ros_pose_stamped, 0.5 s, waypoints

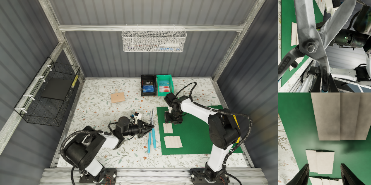R 302 -129 42, -1 9 -100, -1 -100 -9, 53. L 233 2 128, 20 -97 -16, 20 -12 97, 13. Camera -108 61 900, 61 2 -79, 0 -100 -2
right_pose: {position: {x: 0.3019, y: -0.1286, z: 0.0416}, orientation: {x: -0.999, y: 0.005, z: 0.005, w: 0.047}}
right_gripper: {position: 0.0528}
left_pose: {position: {x: 0.2328, y: 0.0024, z: 0.1282}, orientation: {x: 0.748, y: 0.143, z: 0.010, w: 0.648}}
left_gripper: {position: 0.0127}

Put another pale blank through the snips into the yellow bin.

right_pose: {position: {x: 0.3013, y: -0.1279, z: 0.0419}, orientation: {x: -0.999, y: 0.004, z: 0.009, w: 0.047}}
right_gripper: {position: 0.0529}
left_pose: {position: {x: 0.2329, y: 0.0023, z: 0.1281}, orientation: {x: 0.748, y: 0.144, z: 0.010, w: 0.648}}
left_gripper: {position: 0.0000}
